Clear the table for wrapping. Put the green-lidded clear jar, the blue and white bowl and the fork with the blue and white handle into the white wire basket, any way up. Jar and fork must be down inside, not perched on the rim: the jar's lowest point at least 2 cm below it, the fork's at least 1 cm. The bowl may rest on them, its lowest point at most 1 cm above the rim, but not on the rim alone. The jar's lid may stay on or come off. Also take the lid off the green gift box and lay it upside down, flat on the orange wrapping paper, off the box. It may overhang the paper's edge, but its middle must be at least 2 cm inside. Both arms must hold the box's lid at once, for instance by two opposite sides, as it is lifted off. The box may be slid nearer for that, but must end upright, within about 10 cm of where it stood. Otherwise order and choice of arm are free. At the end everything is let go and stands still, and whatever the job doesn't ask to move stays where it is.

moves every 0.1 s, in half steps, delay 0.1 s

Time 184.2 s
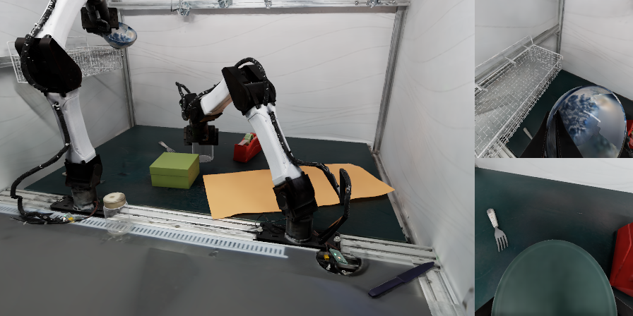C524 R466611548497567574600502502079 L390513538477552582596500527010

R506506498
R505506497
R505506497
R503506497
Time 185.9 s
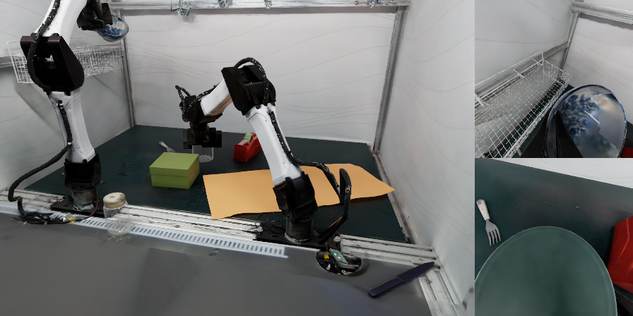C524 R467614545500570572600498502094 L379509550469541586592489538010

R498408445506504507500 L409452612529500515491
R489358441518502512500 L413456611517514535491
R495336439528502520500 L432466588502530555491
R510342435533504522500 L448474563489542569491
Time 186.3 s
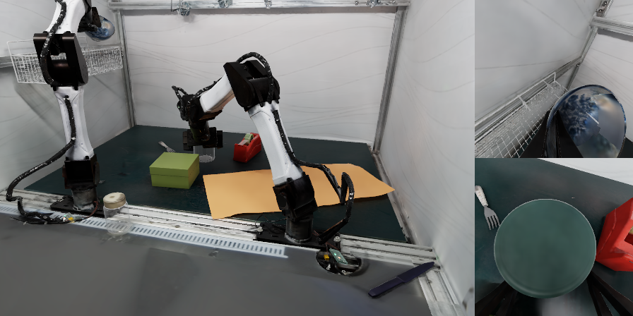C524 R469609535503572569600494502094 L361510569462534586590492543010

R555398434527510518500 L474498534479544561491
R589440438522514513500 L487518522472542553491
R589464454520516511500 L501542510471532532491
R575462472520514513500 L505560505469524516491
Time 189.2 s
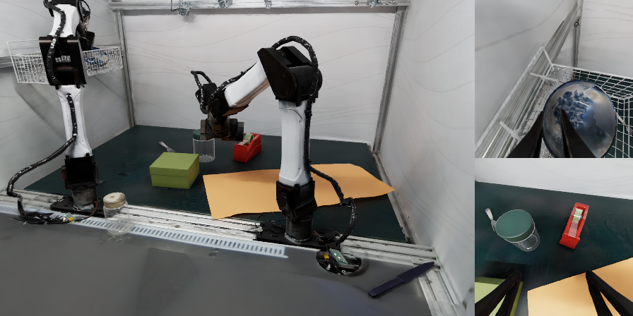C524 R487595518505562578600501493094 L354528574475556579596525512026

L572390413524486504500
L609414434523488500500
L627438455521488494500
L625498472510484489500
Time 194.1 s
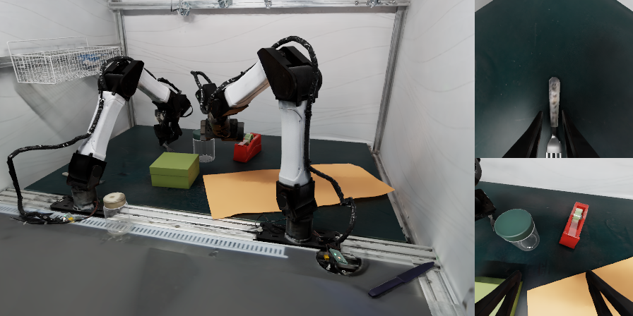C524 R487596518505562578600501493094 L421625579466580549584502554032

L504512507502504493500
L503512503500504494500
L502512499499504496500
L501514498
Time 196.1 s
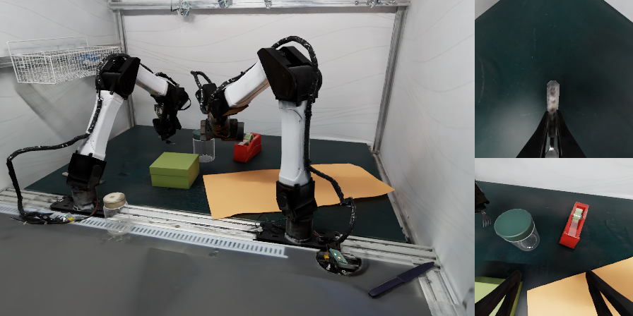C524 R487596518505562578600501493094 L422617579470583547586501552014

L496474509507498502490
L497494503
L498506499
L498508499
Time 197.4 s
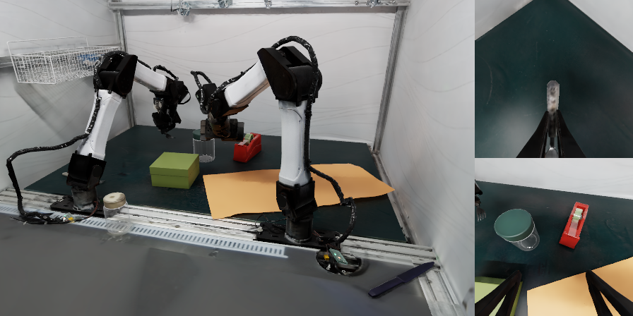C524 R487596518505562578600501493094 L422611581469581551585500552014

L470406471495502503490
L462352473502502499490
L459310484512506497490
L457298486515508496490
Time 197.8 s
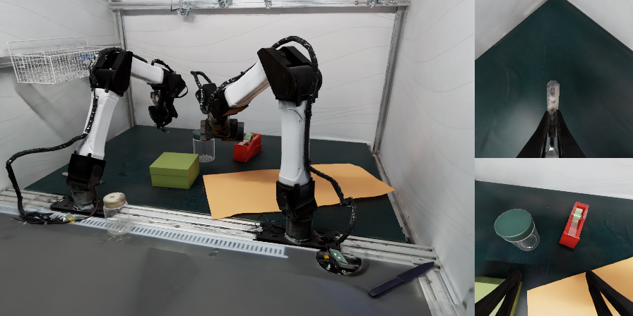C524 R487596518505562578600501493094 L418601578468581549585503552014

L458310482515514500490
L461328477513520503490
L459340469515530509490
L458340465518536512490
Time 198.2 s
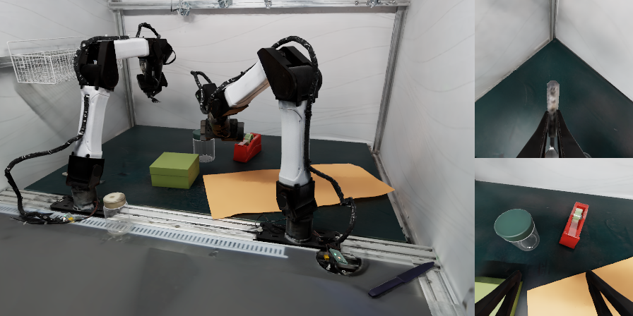C524 R487596518505562578600501493094 L411570578471575560588496548014

L457332464524542514490
L458322467531548515490
L462322464536554518490
L464324464539558521490
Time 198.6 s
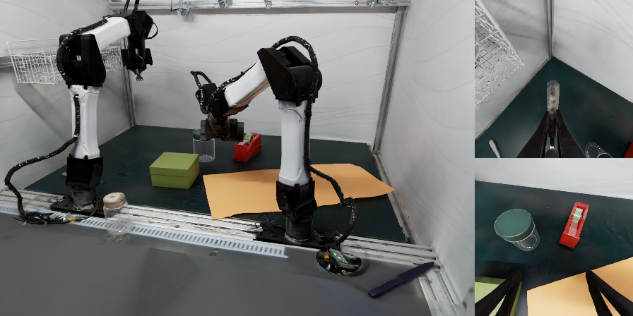C524 R487596518505562578600501493094 L402545573476565572595499532014

L470328462545564521490
L472326464549566520490
L467330459552566517490
L466328457554564515490
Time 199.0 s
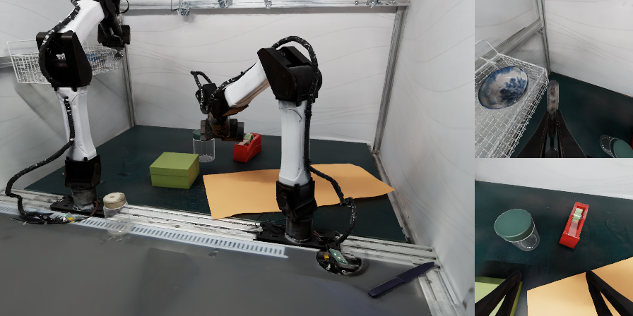C524 R487596518505562578600501493094 L391523565489552585599504511014

L463350454551560512490
L467368453544556509490
L464414449530550505490
L460448450519544501490
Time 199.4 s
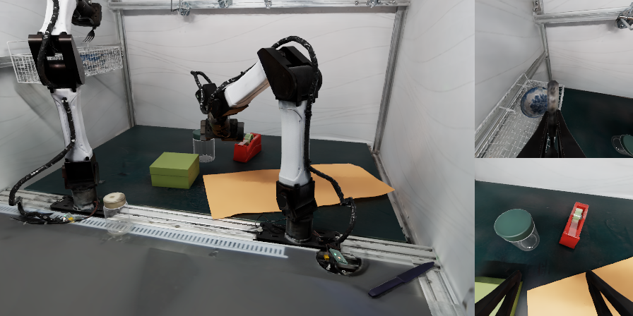C524 R487596518505562578600501493094 L375503558501534594600508496014

L443514457497532495490
L429562465481522490490
L436590475472516489490
L450598484469514492490
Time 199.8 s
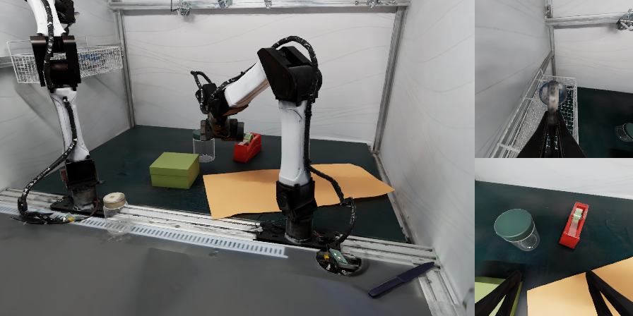C524 R487596518505562578600501493094 L359505549504537593600506493014

L480598495469516493490
L495600503470514495490
L504598507472514497490
L504594509473510501490
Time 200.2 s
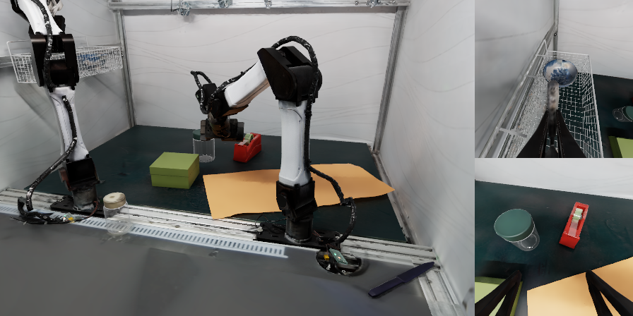C524 R487596518505562578600501493094 L353521546507554584600501491014

L506586509474508505490
L511580510477508506490
L515572509481508505490
L514566507482508503490
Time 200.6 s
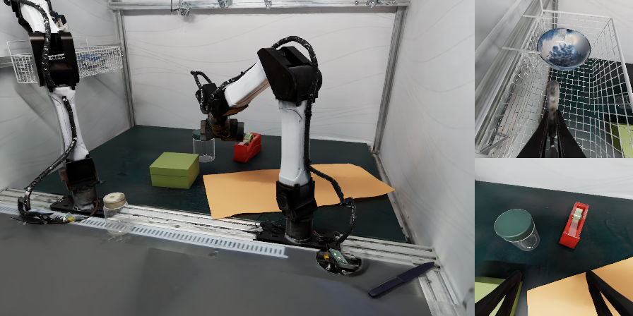C524 R487596518505562578600501493094 L352537546508568573599499490014

L512534507492508502490
L510506506502508501490
L510498506504508501490
L510496508506508500490
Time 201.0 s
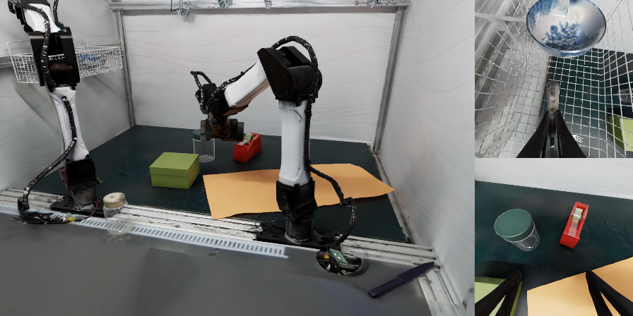C524 R487596518505562578600501493094 L353544546508574567599499489014

L510496508506506498490
L510496508506506498490
L510496508506506498490
L510496506506506498490
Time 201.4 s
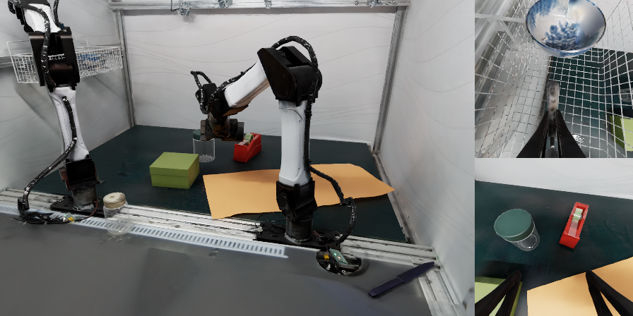C524 R487596518505562578600501493094 L353543546508573567599500489014

L508498506503506497490
L508498506
L506498507
L503500505
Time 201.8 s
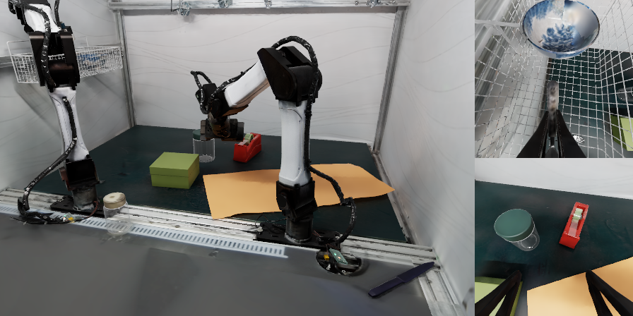C524 R487596518505562578600501493094 L354543547510572568599500486014

hold
L497502503
L497502503
L496500501
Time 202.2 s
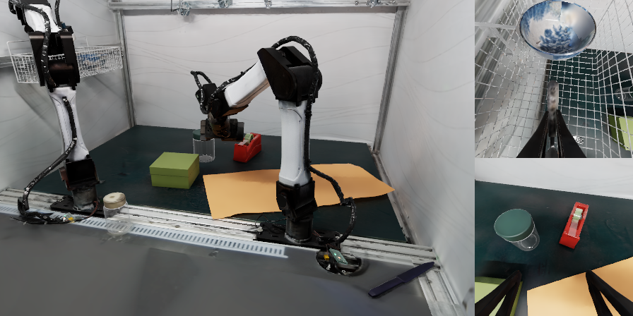C524 R487596518505562578600501493094 L355543547511572569599499485014

L496500501
hold
hold
hold
hold
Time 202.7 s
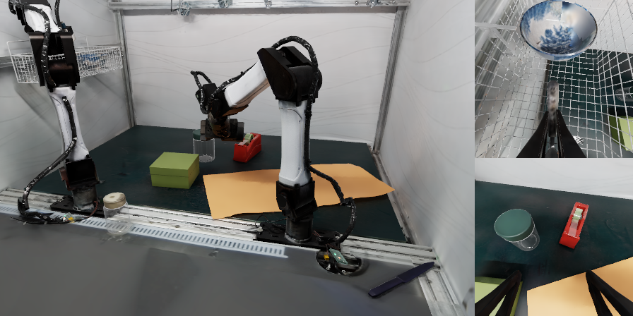C524 R487596518505562578600501493094 L354543547511572568599499485014

L499498498500498500515
L499498498500498500515
L499498498500498500513
L499500498
L505470497509500496500
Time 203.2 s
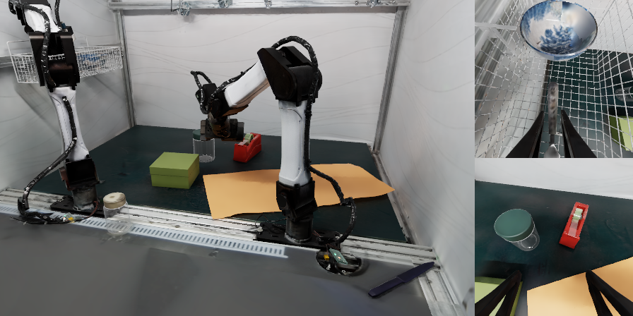C524 R487596518505562578600501493094 L354543547511572568599499485027

L511440495520502491500
L513404493530502490500
L510386489534502489500
L503380487537498492500
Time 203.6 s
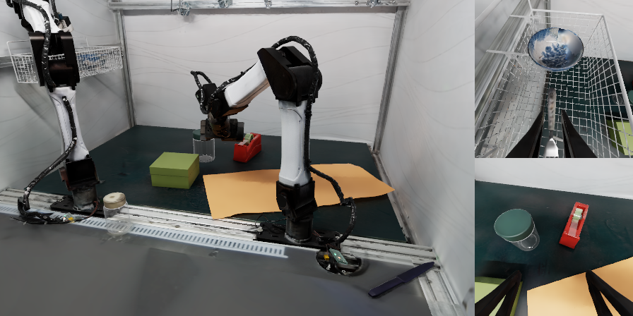C524 R487596518505562578600501493094 L355533547512564576599500485028

L499384490536498495500
L538412488527504499500
L576428489520512505500
L626466486511526510500
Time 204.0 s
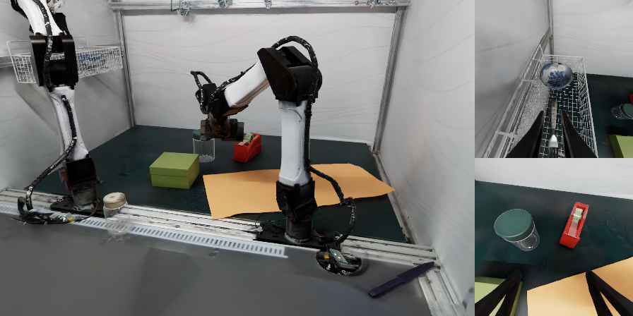C524 R487596518505562578600501493094 L356516546511549586599503485028

L660480479506534517500
L662512472499542521500
L647536476493546522500
L624566493488548524524
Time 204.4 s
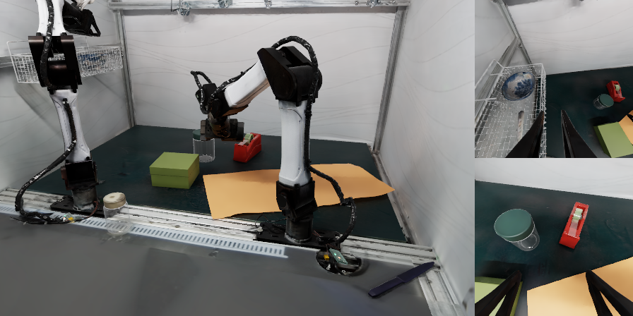C524 R487596518505562578600501493094 L385514543530549582592508462028

L615586503484552525524
L609598505486552524536
L605602506491550523525
L600612509495546520526
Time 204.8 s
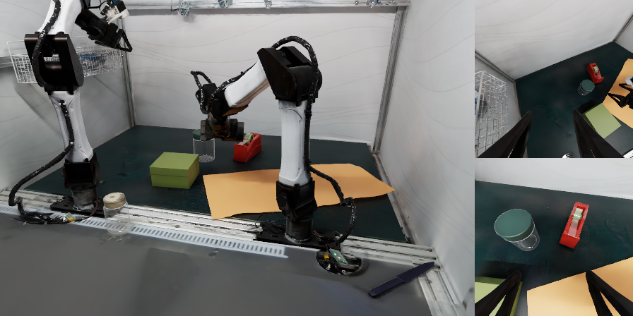C524 R487596518505562578600501493094 L407527543549560564575509434069

L598608510502544516513
L591602509511538510511
L590600512514536505506
L586604513516532500505
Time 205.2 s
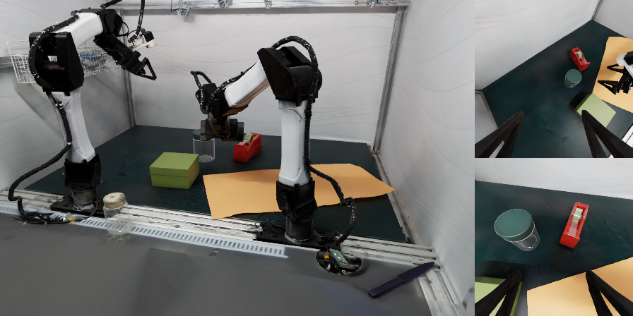C524 R487596518505562578600501493094 L424550542559568543556504417091

L587604517517530495500
L586610515516528492500
L588608514514528490500
L586616513508526490500
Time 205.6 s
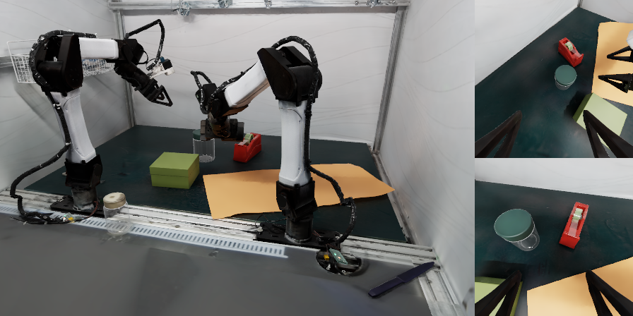C524 R487596518505562578600501493094 L438572542565569533542503409094

L583628509502526491500
L565614502498520492500
L551592497498516494500
L531544498502510493500
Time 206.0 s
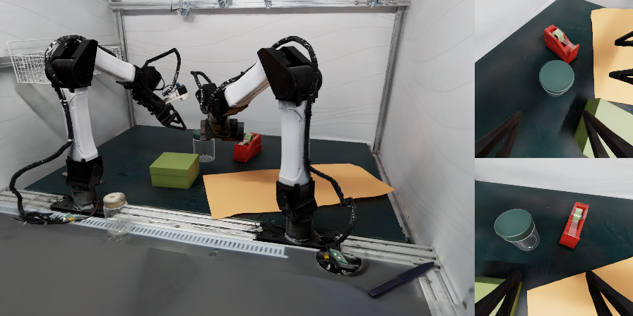C524 R487596518505562578600501493094 L449593541569569522531499405094

L518516499504508493500
L510502497505504495500
L505504495
L504508491
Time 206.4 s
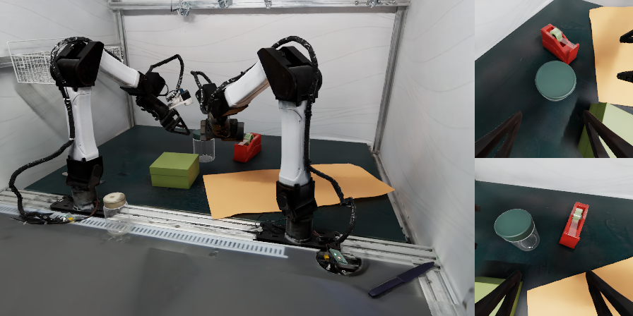C524 R487596518505562578600501493094 L452596542571567521529500404094

L501508489
L501508489
L502502493
L503498497
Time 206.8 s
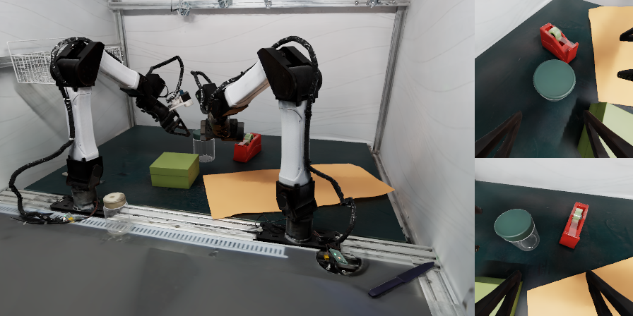C524 R487596518505562578600501493094 L452598542571567521529499404094

hold
hold
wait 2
L516510504
L532522510
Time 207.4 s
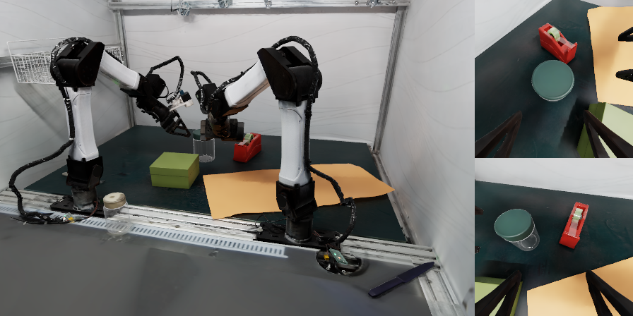C524 R487596518505562578600501493094 L453598541572567520528499404094

L547538515
L551556522
L549562529497494503500
L546560534501492502500
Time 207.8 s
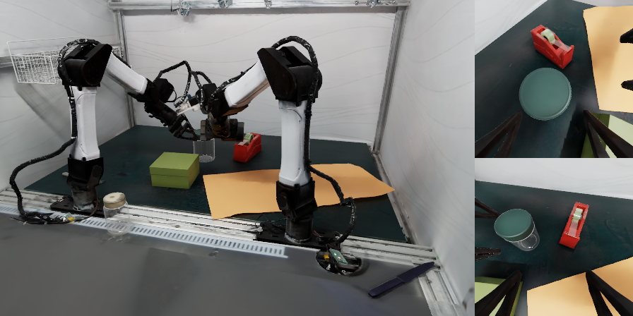C524 R487596518505562578600501493094 L461603541573566517524499403094

L543552536502490501500
L543544536504490501500
L528528528502492501500
L514514523502492501500
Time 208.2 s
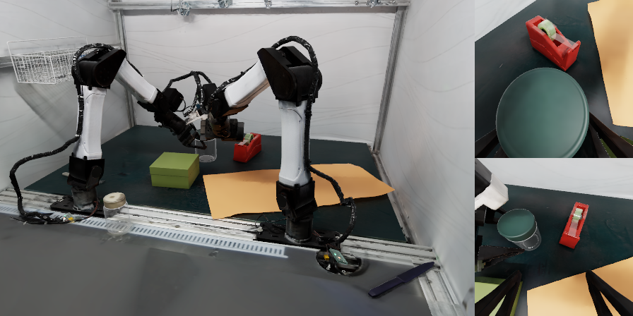C524 R487596518505562578600501493094 L467611543573566517524498403094

L506500523502492501500
L504498522503492503500
L504500522503492503500
L502500522503492503500
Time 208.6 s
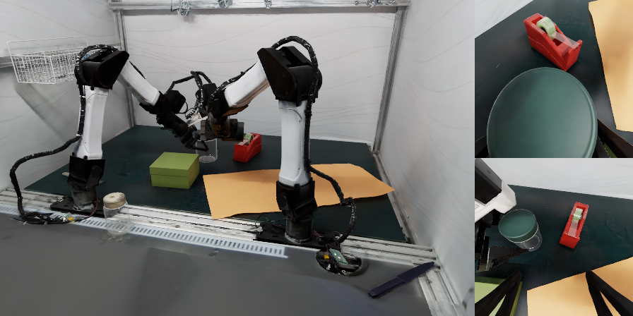C524 R487596518505562578600501493094 L468612543573566517525498403094

L501500518502494501500
L499502513
L498502507501498502460
L497500505501498502460
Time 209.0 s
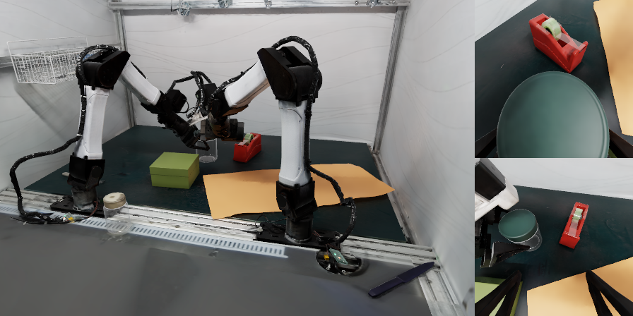C524 R487596518505562578600501493094 L469612545572567519527499404087

L499498502500500500460
L500498500500500500460
L500472500500500500460
L499444498
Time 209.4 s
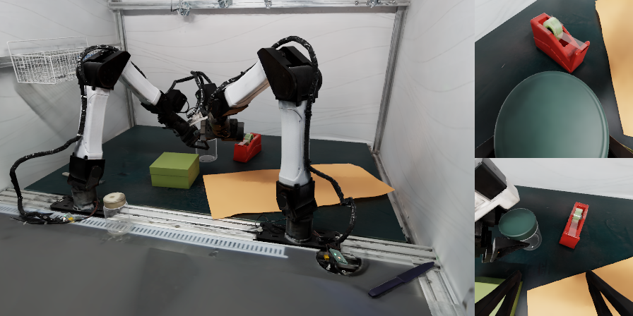C524 R487596518505562578600501493094 L469612546571567520528499404079

L499414498
L498392492
L495408489
L492438486
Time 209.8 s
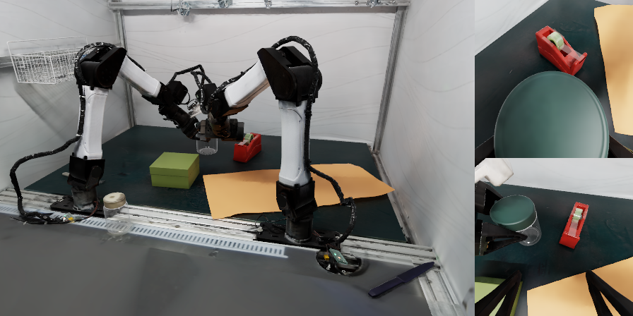C524 R487596518505562578600501493094 L470603548571567521528500404079

L491476482
L491492482
L495488487
L495486489
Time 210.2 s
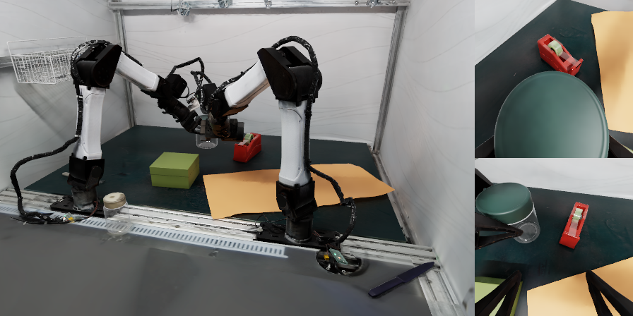C524 R487596518505562578600501493094 L469599547571567520528499404079

L496484491
L498484492
L498490494
L499500496
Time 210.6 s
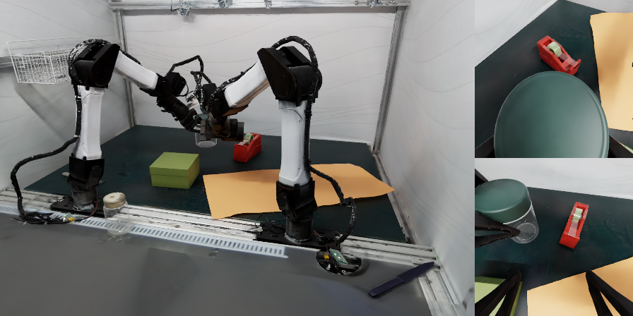C524 R487596518505562578600501493094 L469597546571567521528500404079

L499508496
L499508496
L499508496
L499508496
L501506498
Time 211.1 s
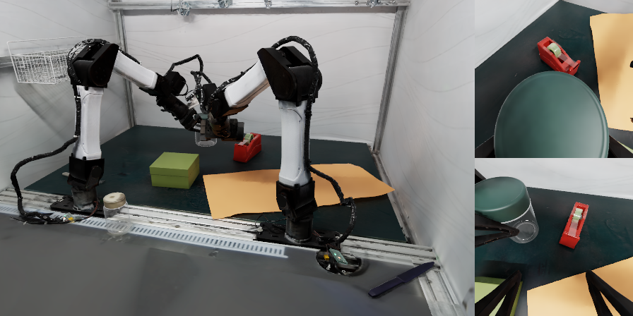C524 R487596518505562578600501493094 L469597546571567521528500404079

hold
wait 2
L481484497496488501490
L459464494494474502490
L431424489496460499490
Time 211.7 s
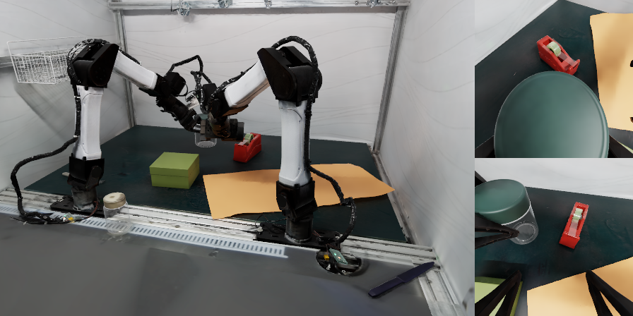C524 R487596518505562578600501493094 L468597545571568521530498405079

L412386488503450497490
L397366494508444498490
L392368497508440498490
L387380496506438500490
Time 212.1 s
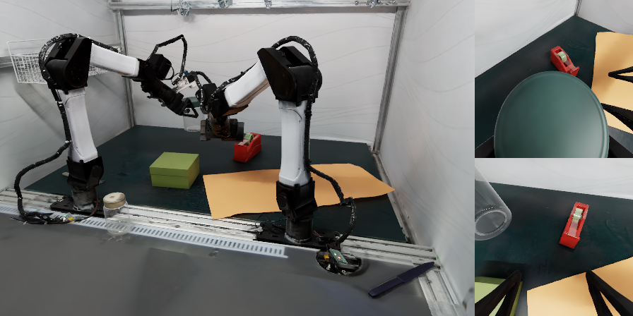C524 R487596518505562578600501493094 L457578541568564537548499412079

L386382499506434500490
L381372502511432501490
L376360501516430500490
L369362499519430501490
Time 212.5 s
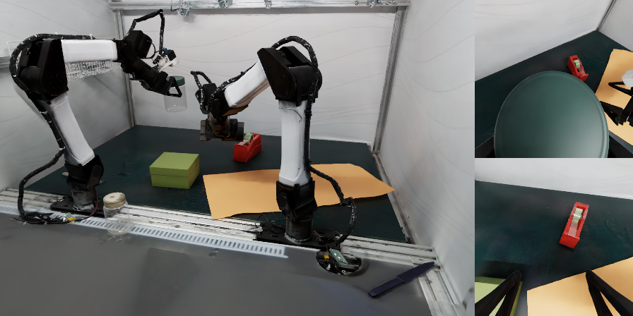C524 R487596518505562578600501493094 L441559539555560557571502430079

L367368495519428501490
L362372493519426503490
L357374492521424503490
L354376486522424507490
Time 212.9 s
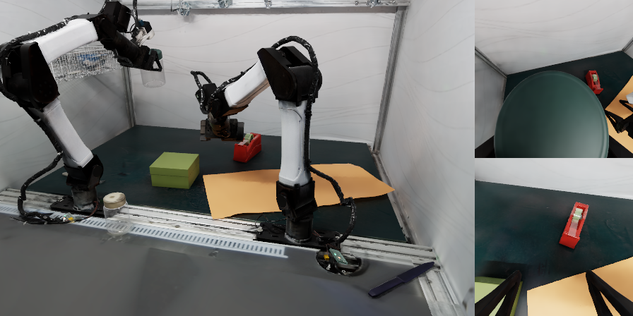C524 R487596518505562578600501493094 L424537537535552578589507456079

L351376483522422507490
L348380480521422509490
L346384478521420509490
L345400483515418511490
